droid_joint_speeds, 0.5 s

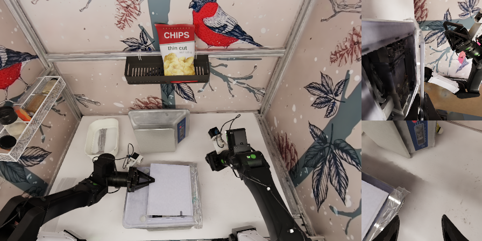R joints 9 63 61 -50 -14 -14, 289 -223 218, 55 32 -77, 45 -89 -5, 54. L joints -26 78 29 26 61 -68, 216 30 169, 0 -98 -21, -3 -21 98, 4. Camera -125 -85 900, 67 -1 -74, -3 -100 -1

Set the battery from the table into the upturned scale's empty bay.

[0.00, 0.00, 0.00, 0.00, 0.00, 0.00, 0.40, 0.00, -0.01, 0.00, 0.00, -0.01, 0.00, 1.00]
